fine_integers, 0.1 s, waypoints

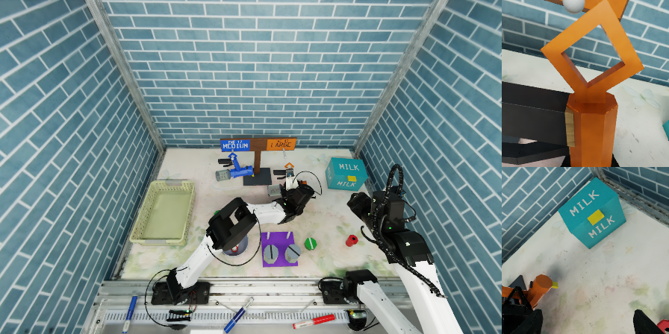R 235 -330 259, 80 -21 -56, -51 -74 -44, 72. L 430 -132 127, 96 -9 -26, -1 -96 27, 23. Camera -128 61 883, 64 -1 -77, 0 -100 1
23489,-33020,25861,-24376,10615,-13871,7194,43034,-13189,12671,23179,2218,17587,2285

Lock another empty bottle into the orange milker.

24771,-32852,20496,-26603,9211,-10990,7204,45294,-11887,14090,21864,2924,19998,0
